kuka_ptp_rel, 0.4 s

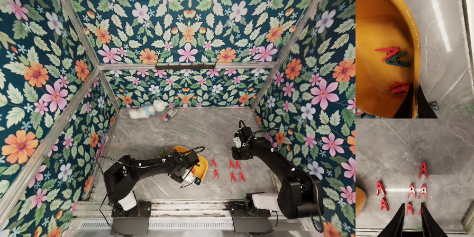R joints 5 77 51 -52 1 5, 256 -285 100, 20 1 -98, 0 -100 -1, 31. L joints -61 95 59 -48 -4 59, 161 49 62, 10 -4 -99, -86 49 -11, 6. Camera -109 54 904, 63 1 -77, 0 -100 -1

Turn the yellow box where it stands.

R: GRIP(30.8)
L: PTP_REL {A1 5.12, A2 -0.90, A3 -1.20, A4 0.85, A5 2.52, A6 20.32}
L: GRIP(0.0)
